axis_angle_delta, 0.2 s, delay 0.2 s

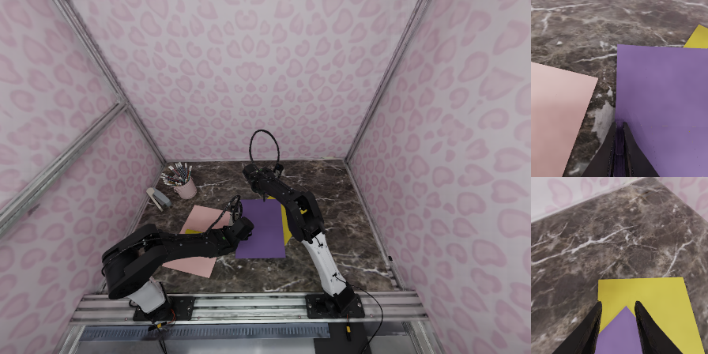R 479 -128 74, 45 -52 -72, -65 -75 14, 40. L 304 62 24, 70 -3 -72, 1 -100 4, 8. Camera -47 -60 802, 64 0 -77, -1 -100 0

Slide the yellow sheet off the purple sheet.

right position: 0.9 0.5 1.0; rotation: 0.51 -0.86 -0.06 3.7; gripper: 4.0
left position: 0.0 0.0 0.0; gripper: 0.2
